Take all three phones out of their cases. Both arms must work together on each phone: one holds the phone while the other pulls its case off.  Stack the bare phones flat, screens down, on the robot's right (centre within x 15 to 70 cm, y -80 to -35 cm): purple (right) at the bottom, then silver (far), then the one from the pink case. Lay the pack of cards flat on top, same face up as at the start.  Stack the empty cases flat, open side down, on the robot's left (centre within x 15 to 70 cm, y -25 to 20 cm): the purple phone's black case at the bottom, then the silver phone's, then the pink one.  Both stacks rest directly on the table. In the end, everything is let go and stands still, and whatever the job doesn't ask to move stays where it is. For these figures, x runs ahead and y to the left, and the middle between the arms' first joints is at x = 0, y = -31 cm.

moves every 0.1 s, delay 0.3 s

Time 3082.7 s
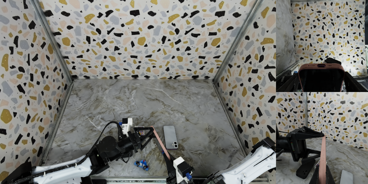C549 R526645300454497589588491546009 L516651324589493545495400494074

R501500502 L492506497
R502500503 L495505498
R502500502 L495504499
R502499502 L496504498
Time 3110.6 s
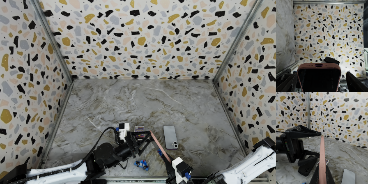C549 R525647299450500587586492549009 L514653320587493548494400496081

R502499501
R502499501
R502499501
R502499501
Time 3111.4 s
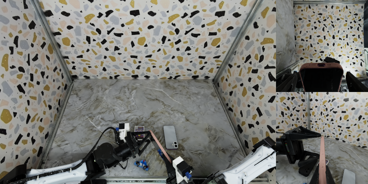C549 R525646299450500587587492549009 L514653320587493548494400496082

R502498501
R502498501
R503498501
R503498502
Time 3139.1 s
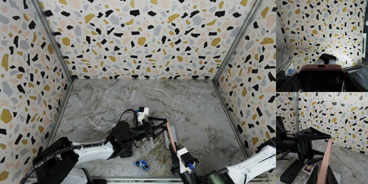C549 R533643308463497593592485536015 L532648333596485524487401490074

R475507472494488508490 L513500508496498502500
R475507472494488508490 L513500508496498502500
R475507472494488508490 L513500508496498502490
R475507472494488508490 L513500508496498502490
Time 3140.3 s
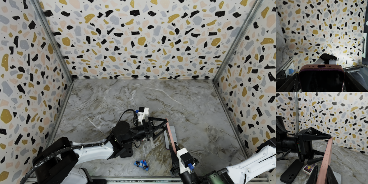C549 R533643308463497593592485536015 L532648333596485524487401491074

R475507472494488507490 L513500508496498502490
R475507472494488508490 L513500508496498502490
R475506472494488508490 L513500508496498502490
R475506472494488507490 L512500508496498502490
R475507472494488507490 L512500508496498502490
R475507472494488507490 L512500508496498502490
R475507472494488507490 L512500508496498502490
R475506472494488507490 L512500508496498502490
R475507472494488507490 L504502502495496502490
R475506472494488507490 L496504496495494503490
R475506472494488507490 L488505491494492503490
R476507473495489506490 L481507486494490503490
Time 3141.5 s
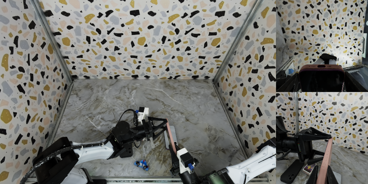C549 R533643308463497593592485536015 L532648333596485524487401491074

R479506477495490505490 L478508485494490502490
R483505481496492504490 L477508485495490501490
R486504486496494504490 L477507486495491501490
R489503488496495504487 L479507486495492500490
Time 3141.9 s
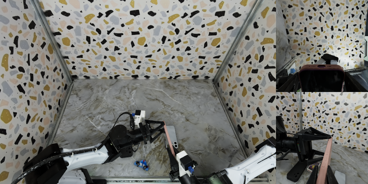C549 R530644304459497591590488541015 L528649329595489531491401492074

R492501491496496503488 L482507488495494500490
R495500494497497502489 L489504492496496499490
R496499497498498501490 L490503493496497498490
R497499498 L491503493496498498490
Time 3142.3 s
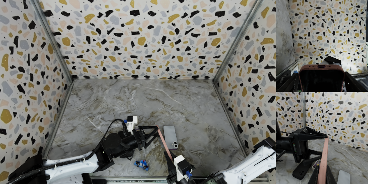C549 R527645301455497589589490544012 L521651325591492541495400492074

R497499498 L490504493496498498490
R498499499 L491504492496498498490
L490505493496498498490
L490506493496497498490
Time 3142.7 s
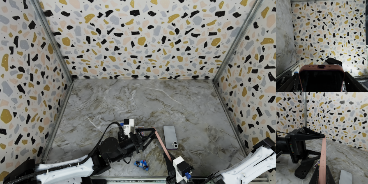C549 R526646300454497589589490545009 L518651323589493545496400493074

R500500503 L490506494496498498490
R501500503 L493505496497499498490
R502500503 L495504497497500498490
R502499503 L496504498498500498490
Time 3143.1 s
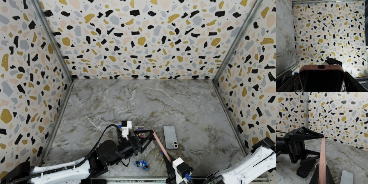C549 R526646299453498588588491547009 L516652322588493547496400493074

R502499503 L496504497498500498490
R502499502 L496503497498501498490
R502499502 L497503498498501498490
R503498503 L498501499
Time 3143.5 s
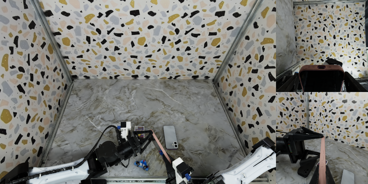C549 R525646299452499588587491548009 L515652321587494548496400494074

R503497503
R504496503
R504496503 L501499498
R504496502 L501498498
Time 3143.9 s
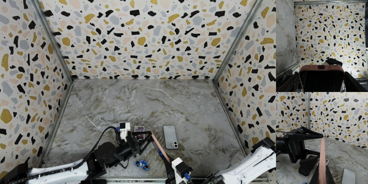C549 R525647299451500587587491549009 L514653321587494548496400495074

R504496502 L501498499
R504496502502502501492 L501498499
R504496502502502501492 L501498499
R504496502502502501492 L501498499
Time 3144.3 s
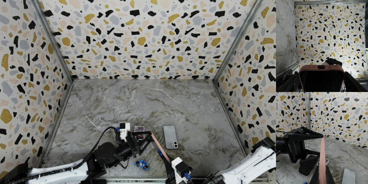C549 R525647299450501587586492550009 L514653321587494548495400496074

R503496502502503501492 L501498499
R503496502502503501492 L501498499
R503496502502503501492 L501498499
R503496502502503501514 L501498499
R503497502502503501514 L501498499
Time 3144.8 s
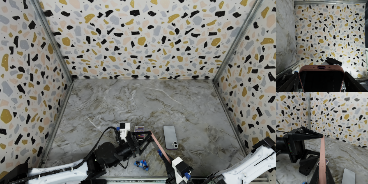C549 R525646299450501587586491550009 L514653321587494548495400496074

R503497502502502501511
R503499501 L499499502
R502500501 L498499504500497499490
R502500501 L498499504500496499490
R502501501502502500500 L498498504500497499490
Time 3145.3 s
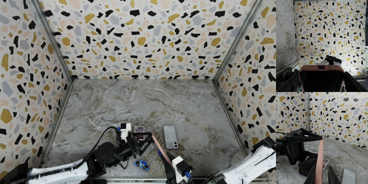C549 R525645299451500587587493549020 L515653320589494545495400496074

R503501501502502499500 L498498504500497499490
R503502501503502499500 L498497502
R503502501503502499500 L499497501
R503502501503502499500 L499498500
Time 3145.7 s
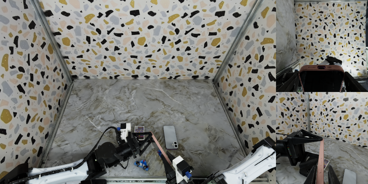C549 R525645299451500587587494549020 L515654320588494546495400496074

R503501501502502499500 L500498500
R503499501 L500498499
R503498501
R503498501
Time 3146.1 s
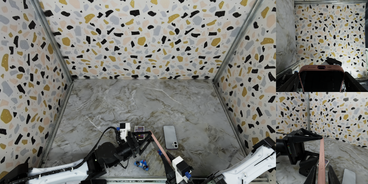C549 R525646299451500587587493549020 L514653321587494548495400496074

R503498501
R502498501
R502497501
R502496501
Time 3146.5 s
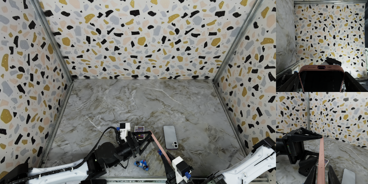C549 R525646299451500587587492549020 L514653321587493548495400496074

R502494501
R502493501501502502500
R502493501501502502500
R502494501501502502500
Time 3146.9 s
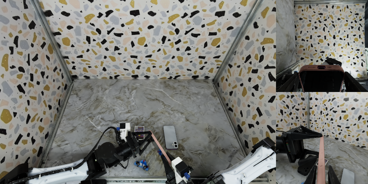C549 R525647299451500587587490549020 L514653321588493548495400496074

R502495501
R502496501
R502497501
R503497501 L500503501
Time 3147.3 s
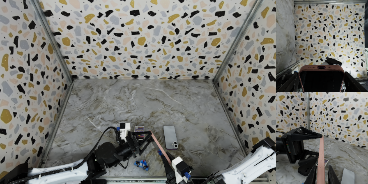C549 R525646299451500587587492549020 L514653321588493548495400496074

R503497501 L499505502
R503497502 L499506503
R503497502 L499509504
R503497501 L500510504
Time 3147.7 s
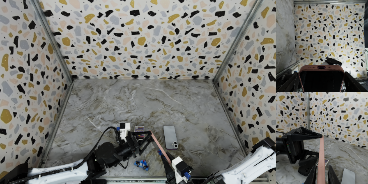C549 R525646299451500587587492549020 L514653321587493548494400496074

R503497501 L500511504
R503497501 L501508503
R503497502 L501505502
R503497502 L501503502
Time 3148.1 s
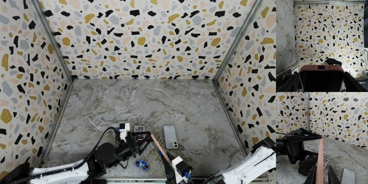C549 R525646299451501587587492549020 L514654321587493548494400496074

R503496501 L500503502
R502496501 L500505502
R502497501 L500505502
R503497502 L501505502
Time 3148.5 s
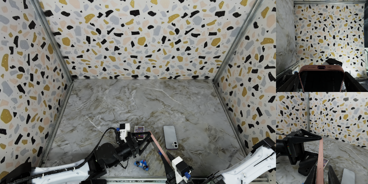C549 R525646299451501587587492549021 L514655321587492548493400496074

R503497502 L501504501
R503497501
R503497501
R503497501
